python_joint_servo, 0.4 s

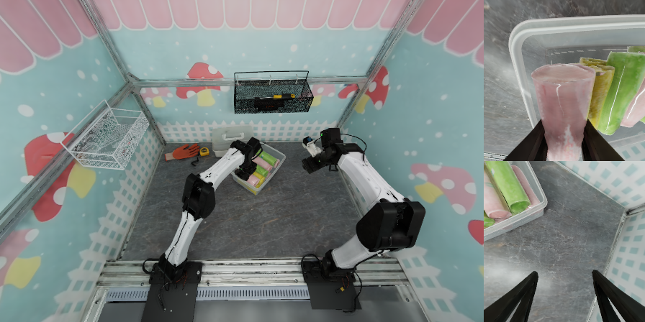R joints 2 96 87 -52 0 -26, 417 -297 187, 48 0 -88, 39 -90 21, 79. L joints -36 136 130 -75 2 -86, 404 10 93, 11 -11 -99, 77 -62 16, 39. Camera -54 42 797, 62 -1 -78, -1 -100 0
right.servo_j([0.028, 1.676, 1.516, -0.907, -0.004, -0.449])
right.gripper.move(0.079)
left.servo_j([-0.633, 2.381, 2.277, -1.303, 0.027, -1.503])
left.gripper.move(0.039)

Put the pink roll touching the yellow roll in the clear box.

right.servo_j([0.028, 1.676, 1.516, -0.905, -0.005, -0.449])
right.gripper.move(0.080)
left.servo_j([-0.634, 2.324, 2.182, -1.177, 0.024, -1.496])
left.gripper.move(0.057)
